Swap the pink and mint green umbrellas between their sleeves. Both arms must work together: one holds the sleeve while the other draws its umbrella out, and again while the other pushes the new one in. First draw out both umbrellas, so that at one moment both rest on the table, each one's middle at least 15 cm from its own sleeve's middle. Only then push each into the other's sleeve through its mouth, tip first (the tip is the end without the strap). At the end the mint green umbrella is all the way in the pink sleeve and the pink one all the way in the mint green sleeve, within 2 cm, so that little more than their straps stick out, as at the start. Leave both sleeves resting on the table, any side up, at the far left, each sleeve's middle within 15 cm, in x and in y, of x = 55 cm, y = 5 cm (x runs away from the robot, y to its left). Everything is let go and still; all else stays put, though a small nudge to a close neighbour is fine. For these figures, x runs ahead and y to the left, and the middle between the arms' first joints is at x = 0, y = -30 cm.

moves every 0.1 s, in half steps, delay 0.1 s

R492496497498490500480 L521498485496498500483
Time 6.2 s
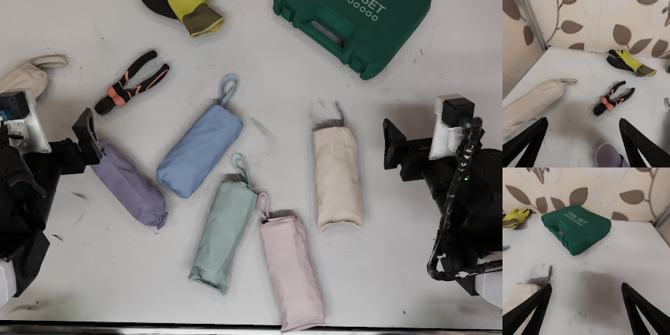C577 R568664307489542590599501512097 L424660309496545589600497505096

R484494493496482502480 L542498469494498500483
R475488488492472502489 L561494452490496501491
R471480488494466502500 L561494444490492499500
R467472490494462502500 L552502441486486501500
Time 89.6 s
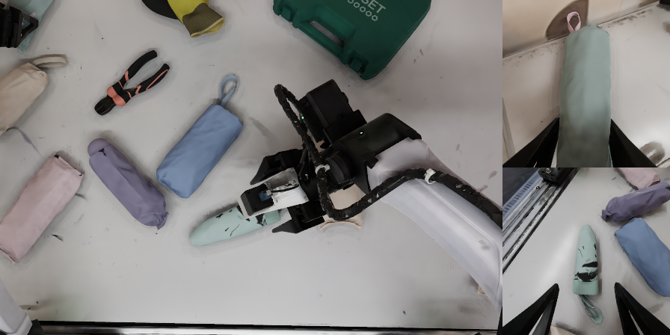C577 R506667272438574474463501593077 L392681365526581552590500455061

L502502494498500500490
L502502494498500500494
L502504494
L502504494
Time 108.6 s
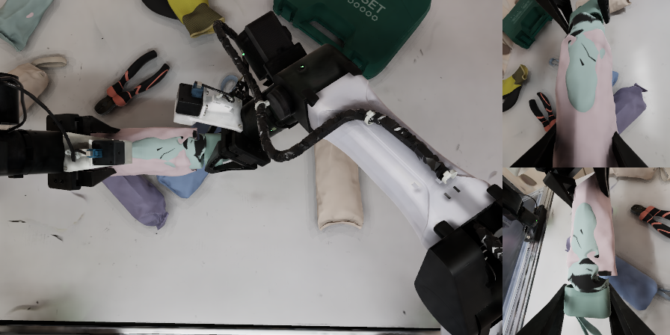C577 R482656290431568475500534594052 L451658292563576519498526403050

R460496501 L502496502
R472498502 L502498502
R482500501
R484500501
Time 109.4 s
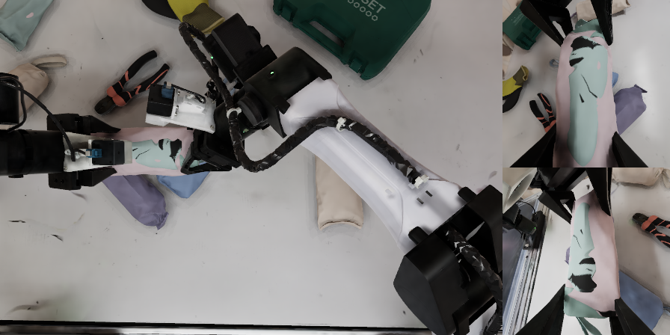C577 R475656290432569476501534594052 L451658292563575519498526403050

R490502501
R494502500
R494502500
R494502502506500498490
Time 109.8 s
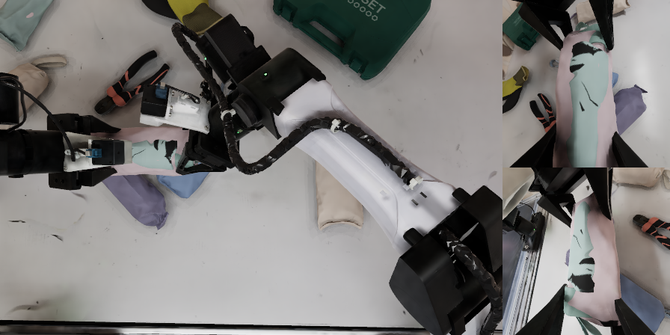C577 R474656290432569476501534594052 L451658292563575519498526403050

R496502502
hold
hold
hold
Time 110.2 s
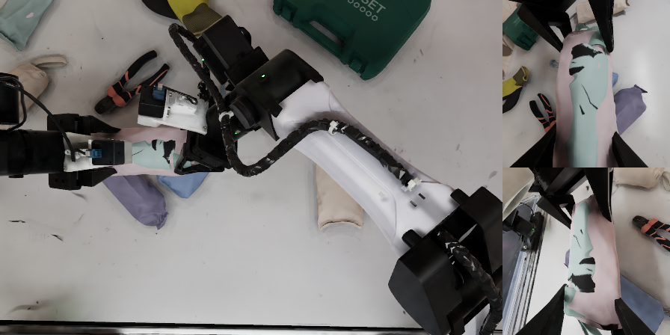C577 R473656290432569477501533594052 L451658292563575519498526403050

R500502502502500498514
hold
hold
R506506504500502498489
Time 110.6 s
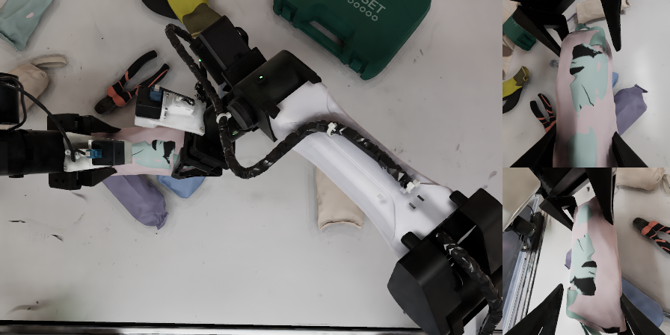C577 R472655290432570477501532595064 L451658293563575519498527404050

R506506504500502498488
R506504502498500498493
R506504498
R504502498
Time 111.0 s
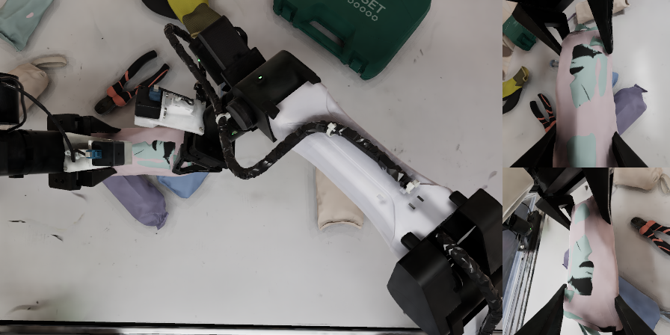C577 R473656290433571478501531595053 L451658292563575519497527404050

R504502498
R504502498496500500524
R504502498496500500524
R502502500498500500513
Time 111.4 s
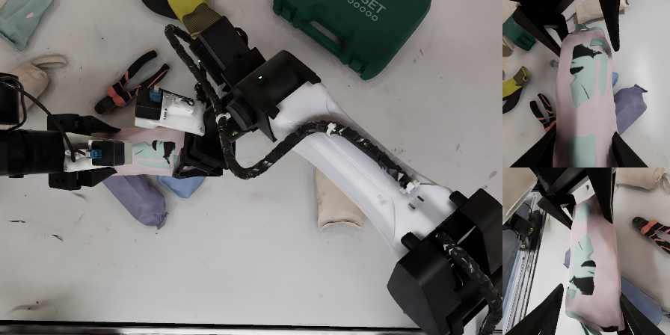C577 R473655290433570477501532595070 L451658292563575519497527404050

R502504500
R502504500
R502504500
R520502501
R538498502
R566494500 L476498502
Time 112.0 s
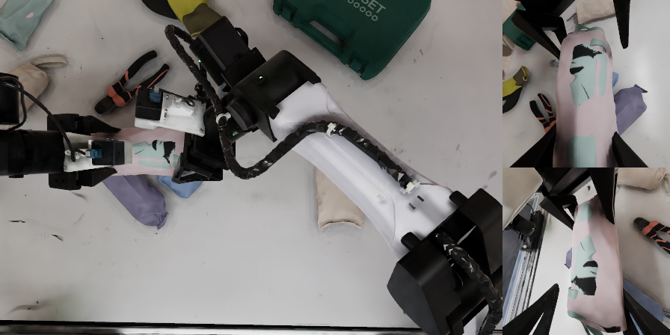C577 R473656289432570476500532595077 L451658292563575519498526404050

R590482498 L452498501
R576466497 L452498501
R562452496508500505500 L445492519500492500490
R550454491508498505500 L446486535500484498490
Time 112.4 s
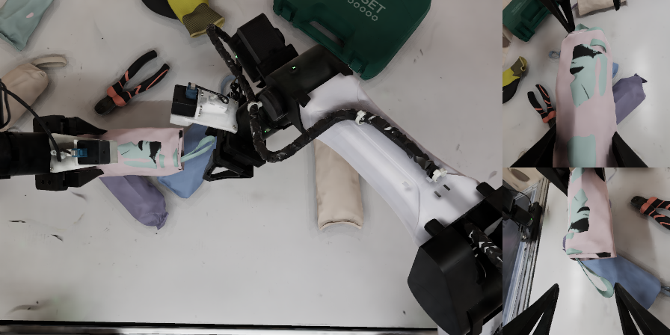C577 R485658291434571476503535594077 L445660293562576519500524403050

R537466486504496504500 L458484535502484498490
R523474489 L469486544500474498490
R515478491 L487488553496466496490
R511480491 L488488569494456498490
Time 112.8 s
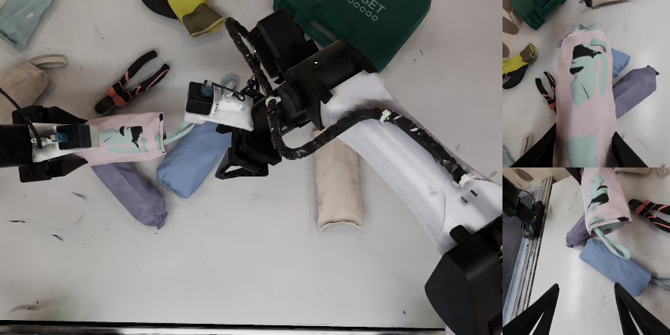C577 R489655291433570476501533594077 L438659297560576524511523403050

R509478491 L485490581494450500490
R508478494 L483488587496446500490
R508480494 L480486589496444500490
R506484498 L480486591498442500490
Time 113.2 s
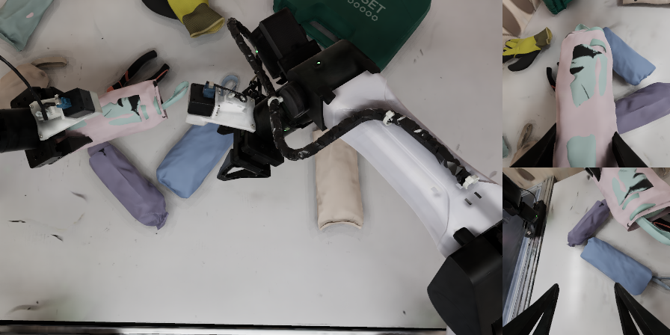C577 R489653290433570476500532595077 L437661307554577533536515408050

R504494498 L478484596498442500490
L478482596500440500490
R500506498 L476480598502440500490
L474478598502440500490
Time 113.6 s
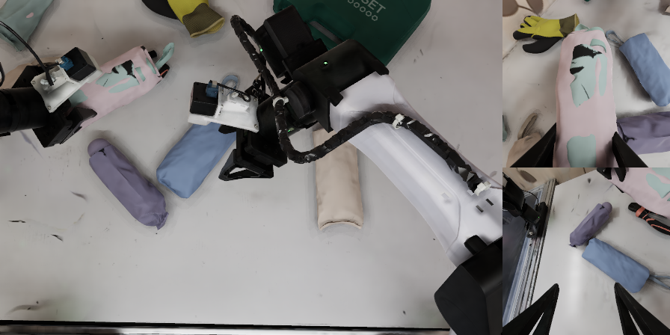C577 R490652290432570477500532595077 L436662317545580541559508419050

L474476600504440500490
L474476602506440500490
L474474600506440500490
L472474600508440499490
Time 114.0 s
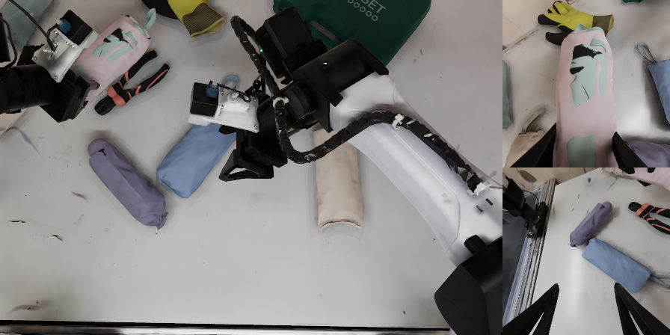C577 R490652290432570477500532595077 L435663327535581547578503437050

L472472600508438499490
L470470600510438499490
L470468600510438499490
L470468600512438499490
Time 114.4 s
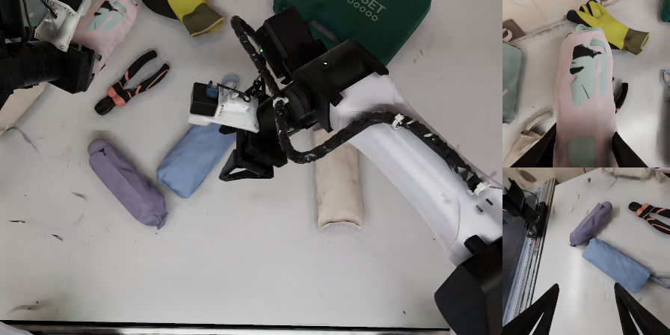C577 R490652290432570477500532595077 L433663339523583551592499460050

L468470596512438499490
L469500584510442499490
L471526574508446499490
L472528558510458503490
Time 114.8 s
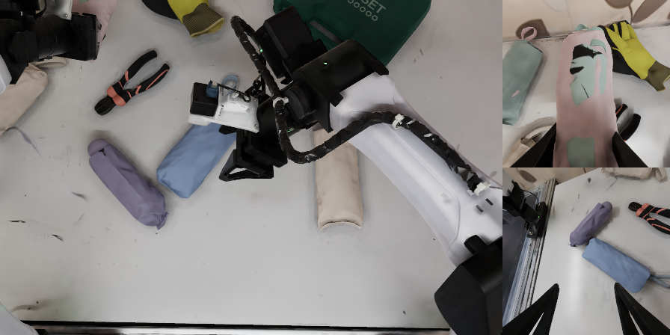C577 R490652290432570477500532595077 L432665348514582555598496482050

L475528548512472505490
L479512543518482507490
L481504543523488509490
L482508537521490509490
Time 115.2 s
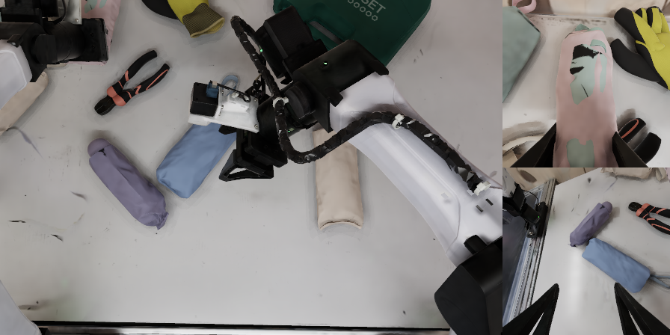C577 R490652290432570477500532595077 L431675350509584553600493493050

L482514531519492509490
L484508529517494511490
L484502529517494511490
L484496531517494511490
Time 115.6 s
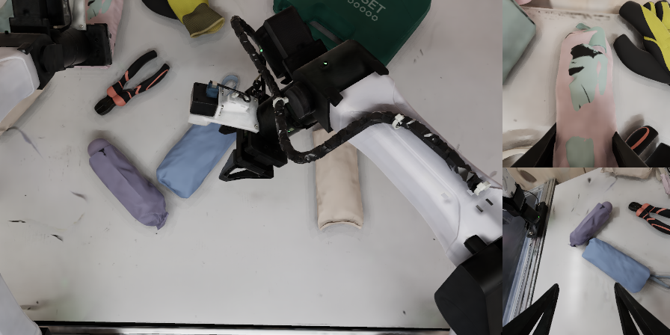C577 R490652290432570477500532595077 L431679351509583555600493494050

L484502527515494511490
L484506525513494511490
L483508523511494509490
L483508519511494509490
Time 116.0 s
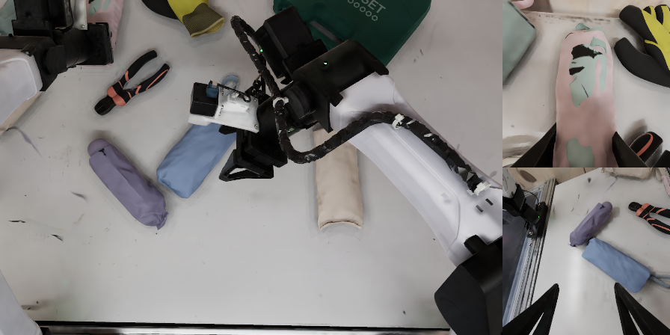C577 R490652290432570477500532595077 L431680352509582557600493494050

L483504517509494509490
L483500515509494509490
L483498515509494511490
L483498515509494511490
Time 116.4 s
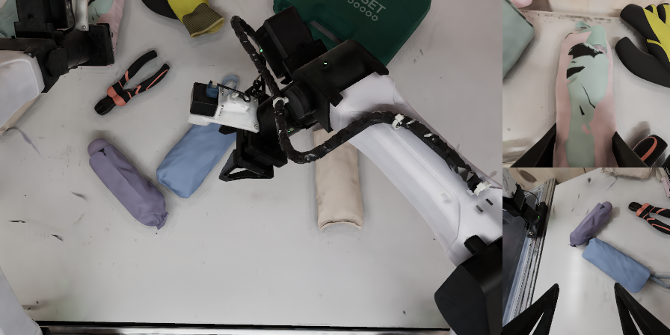C577 R490652290432570477500532595077 L431681353509582557600493494050

L483498515509494509490
L485498513507494510490
L489498509504496508490
L490498507502498506490
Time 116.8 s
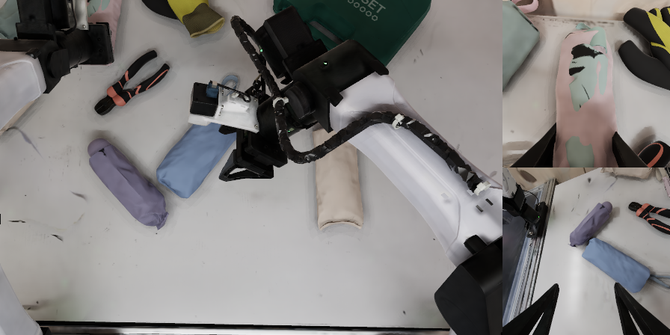C577 R490652290432570477500532595077 L429681354505580559600497496050

L496496504
L498496502
hold
hold
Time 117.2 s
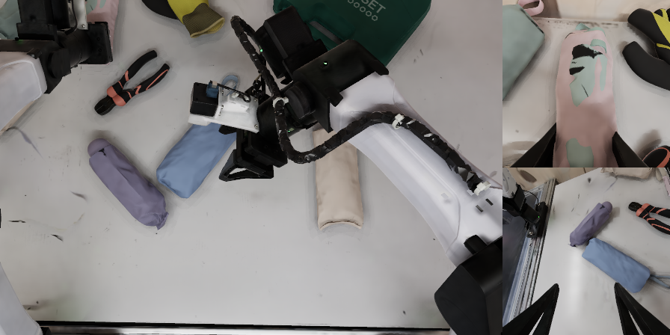C577 R490652290432570477500532595077 L428681354503580560600498497050

hold
L502496502
hold
L502496502
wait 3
L502498502502500498514
hold
hold
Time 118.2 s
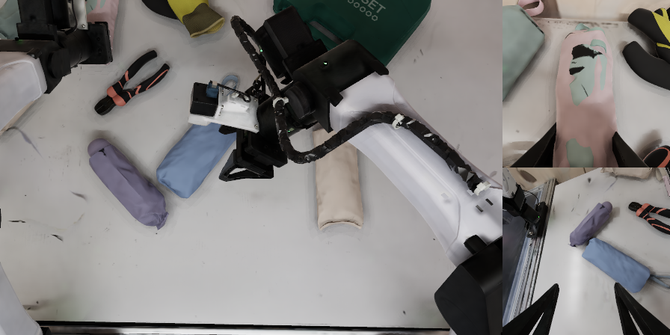C577 R490652290432570477500532595077 L428681355503580560600498497056

L500498500500500500490
L500502496498500500489
L500502496498500500494
L500504494
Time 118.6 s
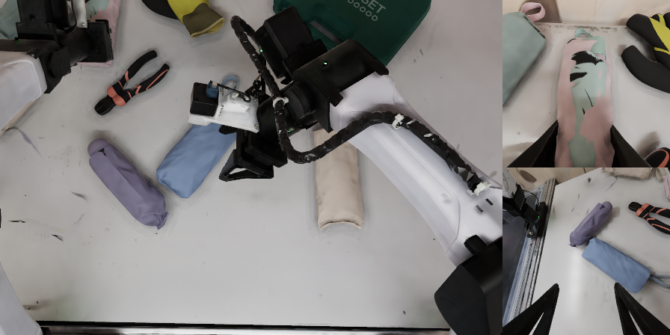C577 R490652290432570477500532595077 L428681355503579561600498497053

L500504494
L500502494
L500504494498500500526
L500502496498500500526
L500502496498500500515
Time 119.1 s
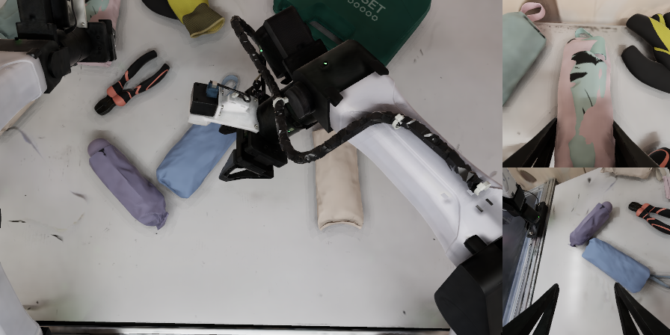C577 R490652290432570477500532595077 L428681355503579561600498497072

L500502496
L500502496
hold
L500478498
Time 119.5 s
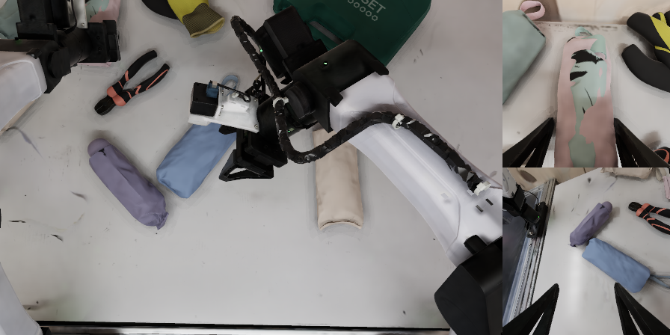C577 R490652290432570477500532595077 L428681355503579561600498497079

L500454498
L500414496
L500370500
L500356498508500499500
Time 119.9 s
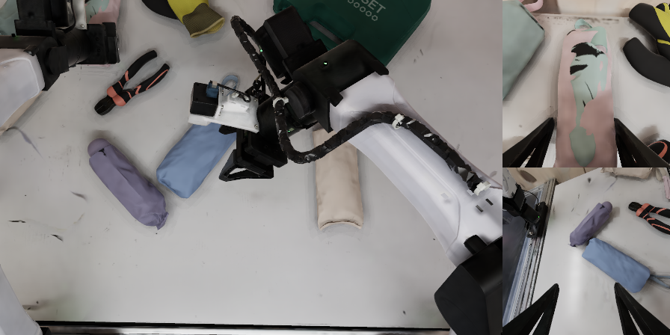C577 R490652290432570477500532595077 L428677353503582557600499497079

L501368492508500499500
L501420486
L499468486
L499492490
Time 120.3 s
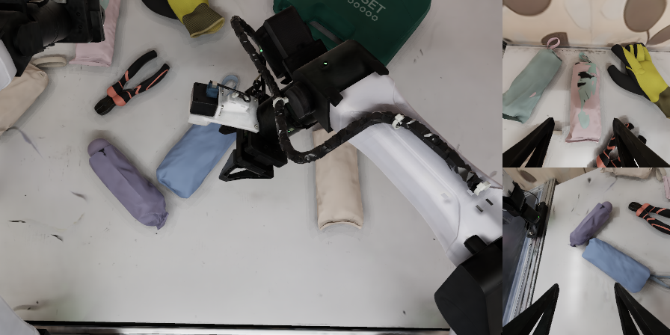C577 R490652290432570477500532595077 L428661353503579561600499497079

L500492496
L500488500
L500486504
L500486504
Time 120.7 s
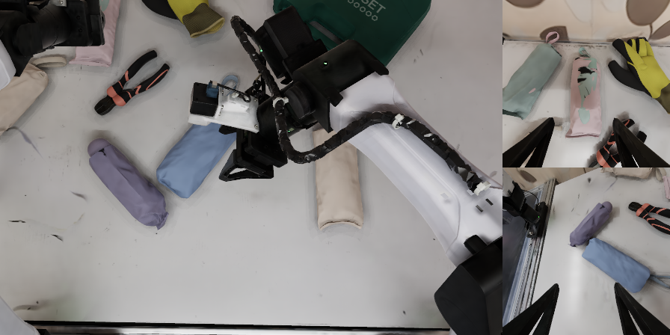C577 R490652290432570477500532595077 L428662352503581559600499497079

L500486506
L502486504
L500488504
L500492502
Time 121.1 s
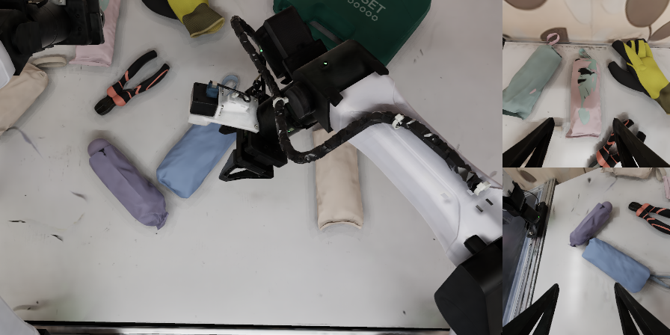C577 R490652290432570477500532595077 L428661352503580559600499497079

L500492502
L502492502
L502492502
L500494502
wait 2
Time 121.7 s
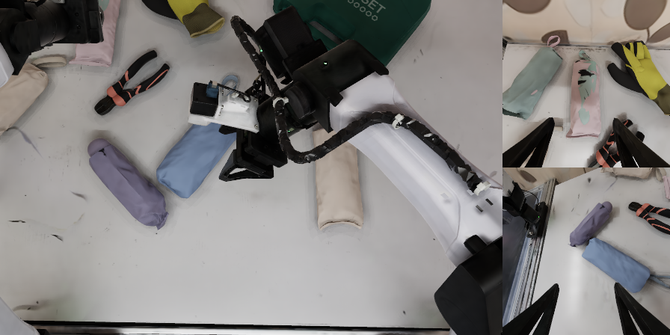C577 R490652290432570477500532595077 L428660352503580560600499497079

hold
hold
hold
hold
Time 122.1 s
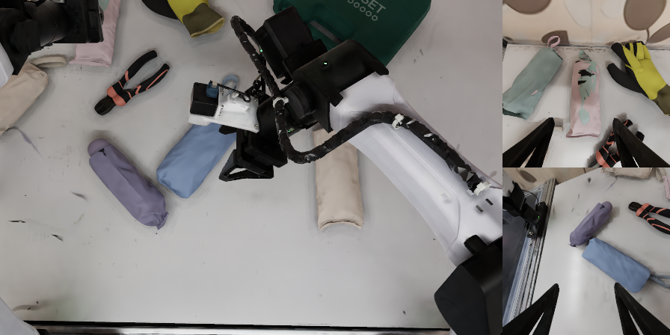C577 R490652290432570477500532595077 L428660352503580560600499497079

hold
hold
hold
hold
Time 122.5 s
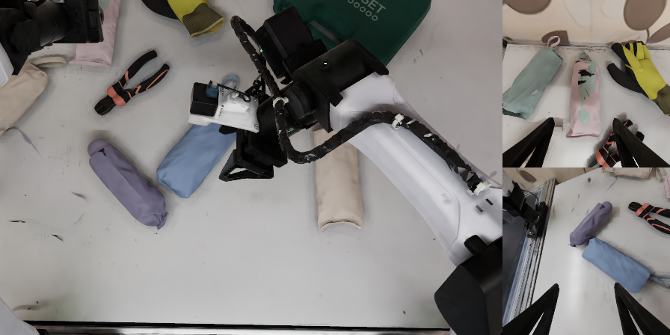C577 R490652290432570477500532595077 L428660352503580560600499497079

done
